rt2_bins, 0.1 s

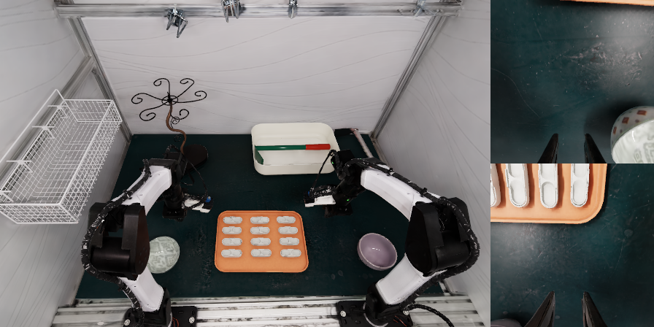R 293 -219 95, 3 20 -98, 100 -2 3, 27. L 292 275 92, 0 0 -100, -100 0 0, 26. Camera -142 77 865, 65 -3 -76, -3 -100 1

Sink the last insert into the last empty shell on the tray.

0 128 128 128 128 128 128 183 128 128 128 128 128 128 181
